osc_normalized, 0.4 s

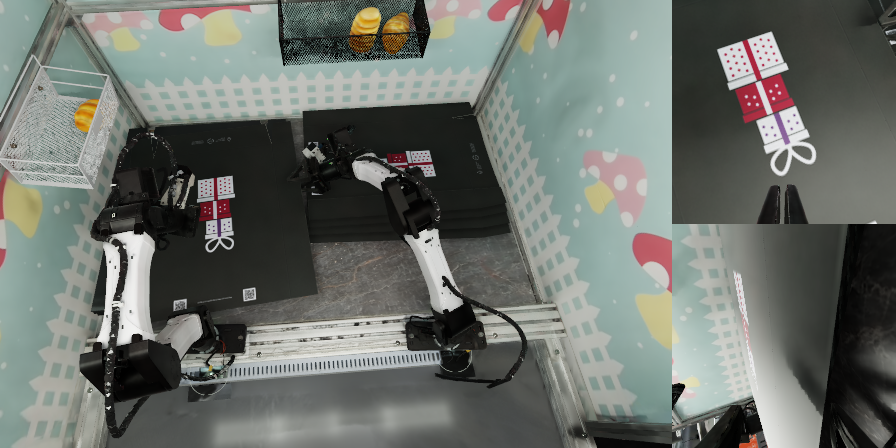R 440 88 51, -15 91 -39, 4 -38 -92, 55. L 250 317 199, 51 -13 -85, -23 -97 1, 0. Camera -166 -7 965, 46 -2 -89, -2 -100 1

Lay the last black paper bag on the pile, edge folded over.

[-0.001, -0.008, 0.008, 0.006, -0.001, -0.002, 1.00, 0.000, 0.000, 0.000, 0.000, 0.000, 0.000, 0.99]
